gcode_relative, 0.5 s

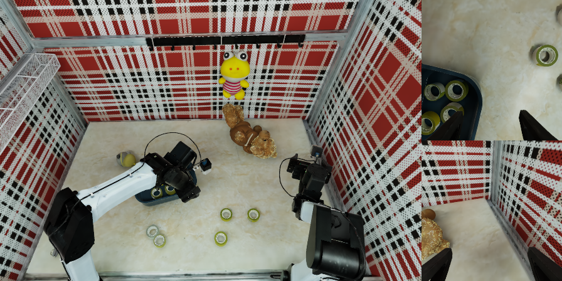R 412 -433 152, 91 -34 -24, -34 -94 4, 86. L 319 8 120, 21 -31 -93, -86 -50 -3, 64. Camera -101 -70 904, 63 1 -78, -1 -100 -1

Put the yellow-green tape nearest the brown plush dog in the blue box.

T1 G91 G1 X2.0 Y-0.6 Z0.1 A0.1 B0.2 C0.0 S86.4
T2 G91 G1 X-50.9 Y-95.1 Z-44.1 A1.5 B3.3 C-4.1 S64.2
